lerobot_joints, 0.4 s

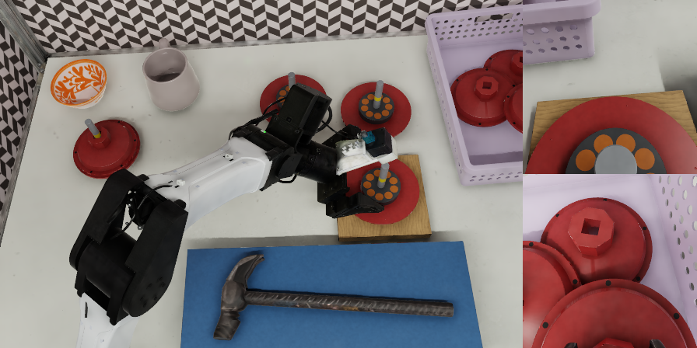R joints -10 121 87 -12 -6 -6, 553 -387 81, 69 -3 -73, -3 -100 1, 38. L joints -34 129 93 -16 42 41, 389 -92 73, 0 -82 -58, -100 0 0, 90. Camera -3 -6 847, 46 11 -88, 6 -99 -10
{"right_j1.pos": -10.4, "right_j2.pos": 120.6, "right_j3.pos": 86.7, "right_j4.pos": -11.9, "right_j5.pos": -5.9, "right_j6.pos": -5.9, "right_grip.pos": 40, "left_j1.pos": -34.2, "left_j2.pos": 129.4, "left_j3.pos": 93.5, "left_j4.pos": -15.5, "left_j5.pos": 42.1, "left_j6.pos": 40.6, "left_grip.pos": 96}

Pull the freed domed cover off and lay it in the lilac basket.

{"right_j1.pos": -10.6, "right_j2.pos": 120.7, "right_j3.pos": 85.7, "right_j4.pos": -10.3, "right_j5.pos": -6.0, "right_j6.pos": -5.4, "right_grip.pos": 0, "left_j1.pos": -34.4, "left_j2.pos": 132.1, "left_j3.pos": 94.8, "left_j4.pos": -14.3, "left_j5.pos": 41.4, "left_j6.pos": 39.7, "left_grip.pos": 96}
